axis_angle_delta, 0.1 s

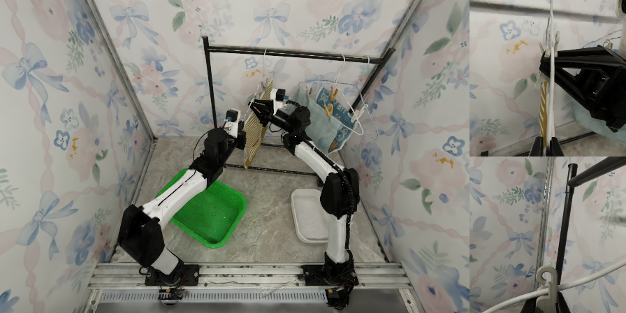R 518 0 436, 37 87 31, 90 -43 11, 13. L 439 45 398, 89 -45 2, -45 -89 1, 4. Camera -119 76 893, 63 -1 -78, 0 -100 1

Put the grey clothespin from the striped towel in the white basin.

right position: 0.4 -0.5 0.4; rotation: 0.24 0.78 -0.58 2.6; gripper: 0.0
left position: 0.2 0.2 0.1; rotation: -0.10 -0.17 0.98 1.0; gripper: 0.0
